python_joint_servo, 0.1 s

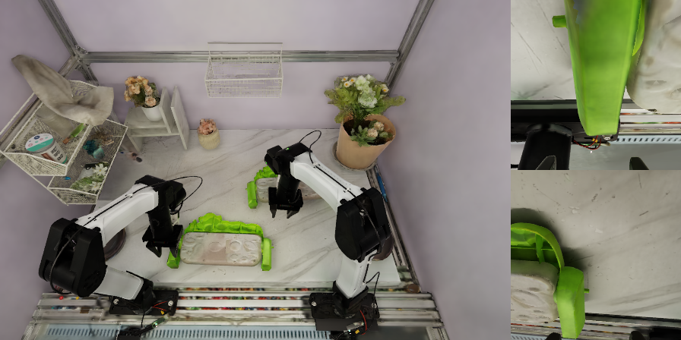R joints 30 104 89 -82 -11 30, 244 -116 133, -22 10 -97, -1 -99 -10, 42. L joints -20 84 55 -84 7 -16, 124 237 98, -42 1 -91, -2 -100 0, 44. Camera -139 -46 894, 59 2 -81, 2 -100 -1
right.servo_j([0.530, 1.817, 1.552, -1.436, -0.199, 0.517])
right.gripper.move(0.042)
left.servo_j([-0.346, 1.458, 0.960, -1.468, 0.116, -0.280])
left.gripper.move(0.044)

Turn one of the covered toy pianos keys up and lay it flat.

right.servo_j([0.716, 1.765, 1.416, -1.424, -0.296, 0.754])
right.gripper.move(0.043)
left.servo_j([-0.340, 1.470, 0.969, -1.470, 0.116, -0.274])
